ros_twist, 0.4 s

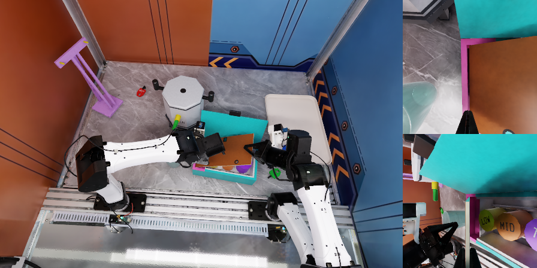R 185 -174 200, 48 70 -53, -8 -56 -82, 3. L 182 13 130, 40 -5 -91, -13 -99 0, 0. Camera -141 -9 913, 46 1 -89, 6 -100 2

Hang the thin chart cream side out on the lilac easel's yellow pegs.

right_twist: {linear: {x: 0.002, y: 0.001, z: 0.028}, angular: {x: 0.00, y: -0.03, z: 0.00}}
right_gripper: {position: 0.000}
left_twist: {linear: {x: -0.002, y: -0.002, z: -0.006}, angular: {x: 0.01, y: 0.01, z: 0.00}}
left_gripper: {position: 0.000}
